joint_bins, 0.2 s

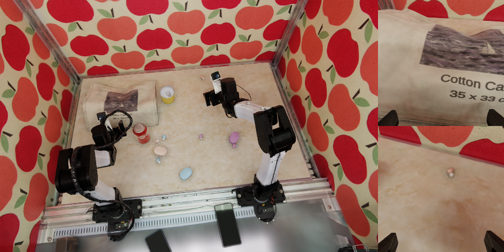R joints 14 107 62 10 -4 -4, 492 -170 100, 79 26 -56, 33 -94 3, 92. L joints 6 92 21 46 0 -1, 381 340 61, 90 8 -43, 10 -99 2, 92. Camera -164 3 977, 48 -3 -88, -10 -99 -2

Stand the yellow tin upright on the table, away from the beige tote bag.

137 141 158 103 129 129 255 128 128 128 128 128 128 255
